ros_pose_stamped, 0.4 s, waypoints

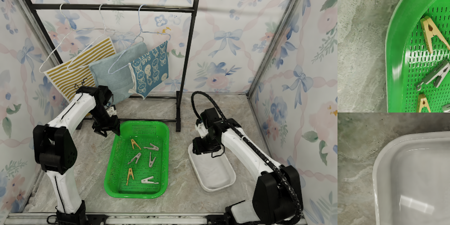R 271 -190 134, 17 22 -96, 26 -95 -17, 51. L 352 217 138, -11 -18 -98, -2 -98 18, 60. Camera -127 -46 882, 63 0 -77, 0 -100 1
right_pose: {position: {x: 0.2706, y: -0.1895, z: 0.1339}, orientation: {x: -0.983, y: -0.124, z: -0.097, w: 0.100}}
right_gripper: {position: 0.0509}
left_pose: {position: {x: 0.3521, y: 0.2173, z: 0.1376}, orientation: {x: 0.994, y: -0.016, z: -0.053, w: 0.091}}
left_gripper: {position: 0.0601}

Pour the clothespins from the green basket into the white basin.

right_pose: {position: {x: 0.2587, y: -0.1198, z: 0.1431}, orientation: {x: -0.988, y: -0.054, z: -0.112, w: 0.093}}
right_gripper: {position: 0.0602}
left_pose: {position: {x: 0.3521, y: 0.2173, z: 0.1376}, orientation: {x: 0.994, y: -0.016, z: -0.052, w: 0.091}}
left_gripper: {position: 0.0598}
